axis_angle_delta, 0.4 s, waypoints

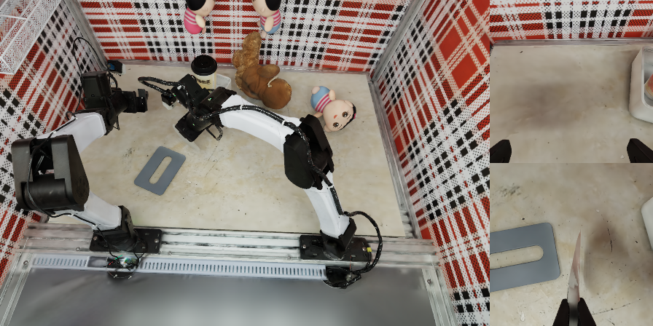R 314 150 145, 29 46 -84, 84 -54 -1, 8. L 431 341 166, 85 -6 -52, -6 -100 2, 91. Camera -198 -30 852, 49 0 -87, 3 -100 2

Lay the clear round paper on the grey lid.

right position: -2.5 7.6 -3.4; rotation: 0.47 -0.35 0.81 5.8; gripper: 0.2
left position: 0.4 0.2 0.5; rotation: 0.75 0.02 0.67 0.8; gripper: 9.2
